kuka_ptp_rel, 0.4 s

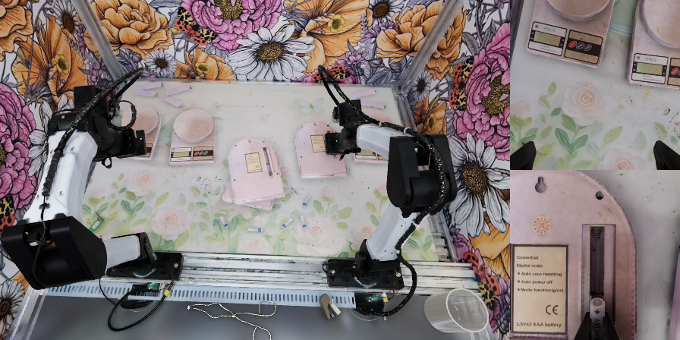R joints 7 103 60 -21 1 2, 404 -253 48, 45 4 -89, 9 -100 0, 10. L joints 12 69 64 -60 0 1, 266 362 194, 40 8 -91, 21 -98 0, 93. Camera -167 -12 842, 51 2 -86, 4 -100 0

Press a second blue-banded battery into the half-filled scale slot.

R: PTP_REL {A1 -0.09, A2 -1.81, A3 2.78, A4 -5.27, A5 -0.09, A6 -0.10}
R: GRIP(24.6)
L: GRIP(93.0)
